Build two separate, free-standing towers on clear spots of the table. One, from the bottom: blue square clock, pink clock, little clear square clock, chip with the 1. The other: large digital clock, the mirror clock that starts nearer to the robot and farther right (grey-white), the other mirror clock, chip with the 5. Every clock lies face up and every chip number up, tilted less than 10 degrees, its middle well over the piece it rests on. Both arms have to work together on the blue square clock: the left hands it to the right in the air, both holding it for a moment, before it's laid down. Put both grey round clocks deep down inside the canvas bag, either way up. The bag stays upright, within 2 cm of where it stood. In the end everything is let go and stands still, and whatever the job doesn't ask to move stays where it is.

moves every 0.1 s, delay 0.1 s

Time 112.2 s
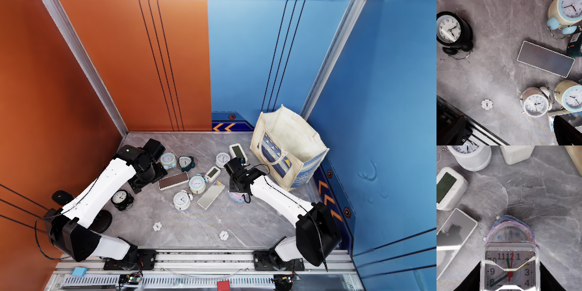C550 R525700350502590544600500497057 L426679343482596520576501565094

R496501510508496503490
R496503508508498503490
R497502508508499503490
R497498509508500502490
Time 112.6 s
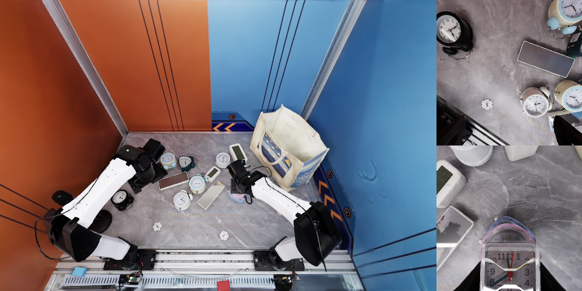C550 R526704351499590544600501501057 L426679343482596520576501565094

R498497509507500502490
R498497509507500502490
R499499507506501501490
R500500506506501501490
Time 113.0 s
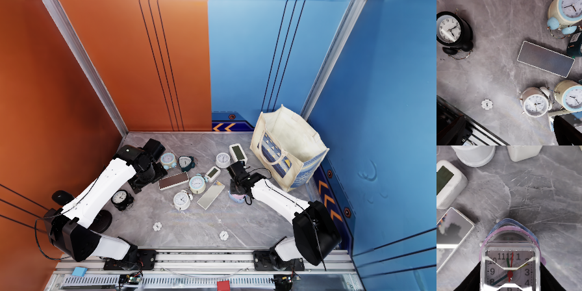C550 R525706351497589546600502502057 L426679343482596520576501565094

R500501506506501501490
R501502505505501500490
R502501503504501500490
R502501501
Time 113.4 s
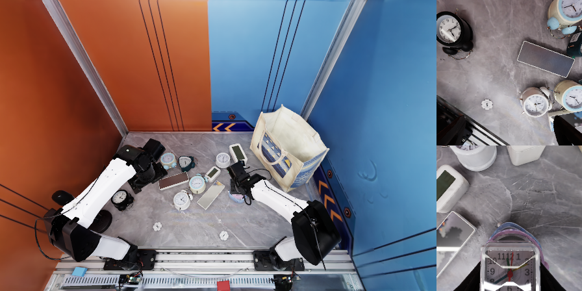C550 R524707353497587549600503502057 L426679343482596520576501565094

R503501500
R503501499
R503501499
R503501498
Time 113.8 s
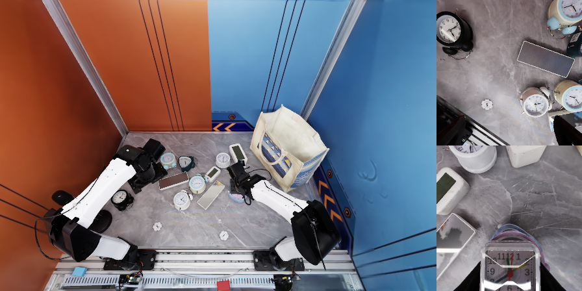C550 R524707353497587550600503501057 L426679343482596520576501565094

R503501498
R502501498
R502501498
R502501498
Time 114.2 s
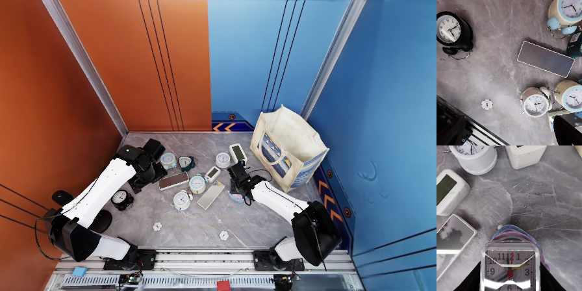C550 R524707353496586551600504501057 L426679343482596520576501565094

R503501498
R503501498
R503501498
R503501498499500498523
R503501498499500499523
R502500499499500499521
R497494506
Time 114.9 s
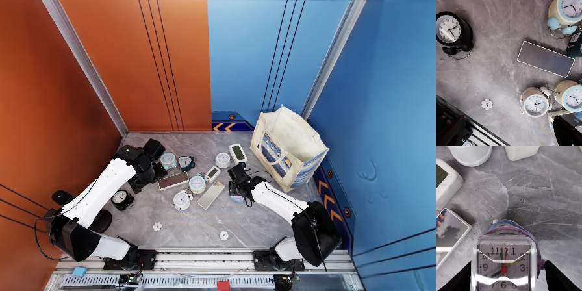C550 R526709351498588548600501501078 L426679343482596520576501565094

R495492508503500502500
R495492508503500502500
R495492508503500502500
R495493507503500502500
R496495505
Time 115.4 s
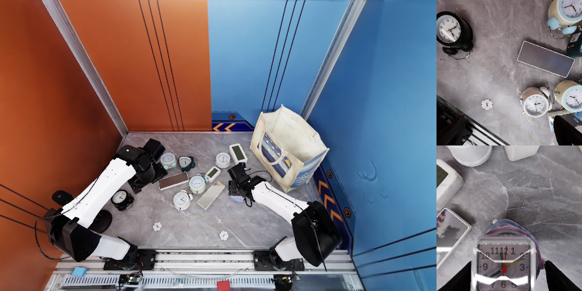C550 R526708352498587549600502501079 L426679343482596520576501565094

R497497504
R498498503
R498498503
hold
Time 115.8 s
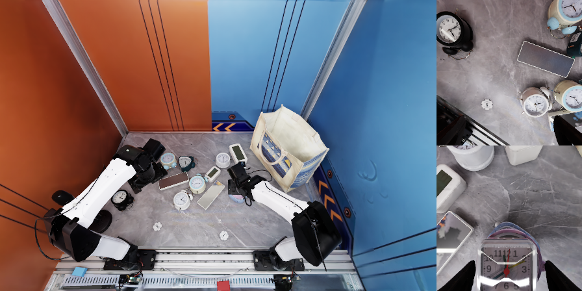C550 R525708352497587550600502501079 L426679343482596520576501565094

hold
hold
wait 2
R500489492
R500477486
